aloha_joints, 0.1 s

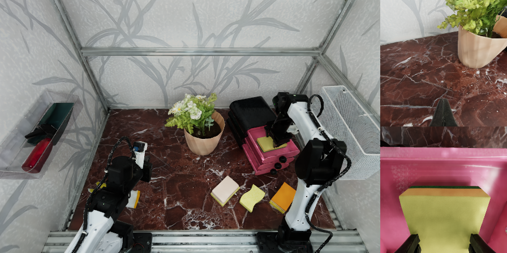R joints -2 116 109 -85 0 72, 379 -318 160, -2 0 -100, -97 -26 2, 54. L joints -15 36 28 -17 2 0, 264 224 208, 86 -27 -43, -30 -95 1, 0. Camera -131 57 882, 64 0 -77, 0 -100 0
[-0.265, 0.636, 0.488, -0.302, 0.029, 0.001, 0.00, -0.027, 2.020, 1.904, -1.484, 0.004, 1.259, 0.57]

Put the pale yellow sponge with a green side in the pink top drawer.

[-0.265, 0.636, 0.488, -0.302, 0.029, 0.001, 0.00, -0.030, 2.003, 1.862, -1.435, 0.004, 1.266, 0.53]
